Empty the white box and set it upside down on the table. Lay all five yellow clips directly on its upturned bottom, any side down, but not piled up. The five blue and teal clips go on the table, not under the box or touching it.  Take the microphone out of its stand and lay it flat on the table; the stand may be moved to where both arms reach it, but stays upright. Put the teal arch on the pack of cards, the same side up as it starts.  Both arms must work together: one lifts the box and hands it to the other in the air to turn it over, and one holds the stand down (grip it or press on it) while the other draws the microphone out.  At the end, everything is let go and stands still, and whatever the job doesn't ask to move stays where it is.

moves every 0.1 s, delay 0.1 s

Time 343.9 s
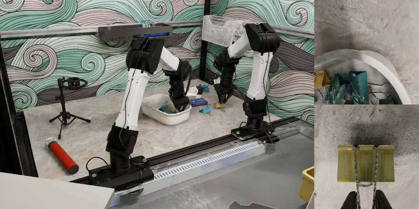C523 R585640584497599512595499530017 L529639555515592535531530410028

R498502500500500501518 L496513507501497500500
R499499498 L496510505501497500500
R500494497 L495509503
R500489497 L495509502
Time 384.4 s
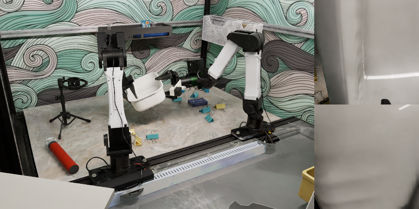C523 R501608552402514484487401498073 L475621547548587510586451516031

R502498497 L489490494
R502498497 L482477490
R502498497 L470468474506498506500
R502498497 L460464458514497512500
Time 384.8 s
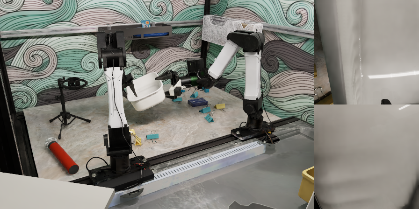C523 R501608552402514484487401498073 L474618546549587510585450516031

R502499497 L456474436525496522500
R502499498 L453485429535495531500
R501497499489501499490 L467509446542493539540
R501495500478503497490 L479524471547492544540
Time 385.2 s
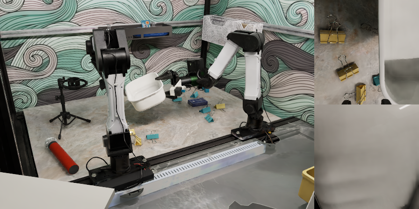C523 R501608552402513483487401499073 L464610522532589533592462513041

R502493501459505493490 L493529503543493540524
R503490501446507491490 L499523524539491533500
R505488503436509488490 L491503534530490522500
R507487505431510487490 L484490530522488513500
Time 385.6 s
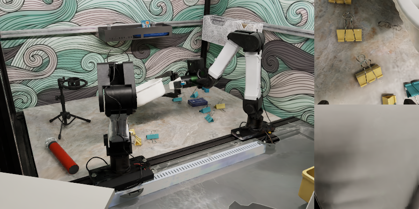C523 R501607551402513482482408534073 L469624513505578562600492501074

R510489509427511486490 L478482524516488508500
R512492512425511485490 L483485517511491505500
R512497513424511484490 L487492510507494504500
R513500512424511484490 L490495507505495503500
